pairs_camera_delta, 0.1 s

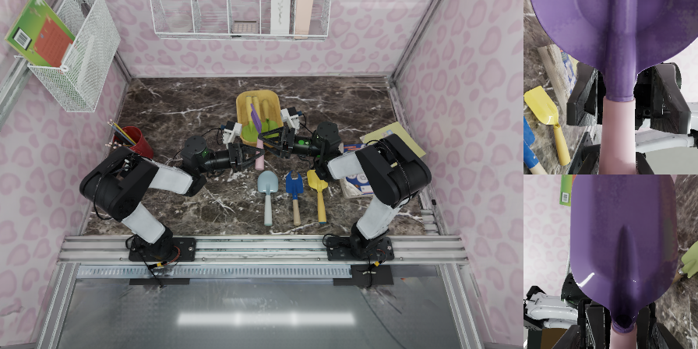R 3 -103 820, -99 -15 4, 0 24 97, 52. L -4 -61 815, 98 -16 7, 3 -25 -97, 23. Camera 877, -1 -46 -89

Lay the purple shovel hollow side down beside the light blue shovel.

R: position x=-4 y=-3 z=+6 rotation rx=-0.1 ry=+0.6 rz=+0.4 grip=-40 | L: rotation rx=+0.2 ry=+0.1 rz=+0.0 grip=-23
